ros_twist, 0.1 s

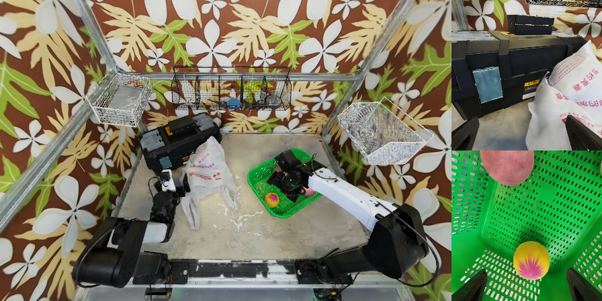R 294 -174 109, 24 6 -97, -57 -79 -19, 85. L 347 292 131, 99 4 -13, 5 -100 5, 92. Camera -50 65 802, 63 0 -77, 0 -100 0

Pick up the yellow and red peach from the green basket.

right_twist: {linear: {x: -0.007, y: 0.028, z: -0.006}, angular: {x: 0.14, y: 0.21, z: -0.03}}
right_gripper: {position: 0.084}
left_twist: {linear: {x: 0.000, y: 0.000, z: 0.000}, angular: {x: 0.00, y: 0.00, z: 0.00}}
left_gripper: {position: 0.092}
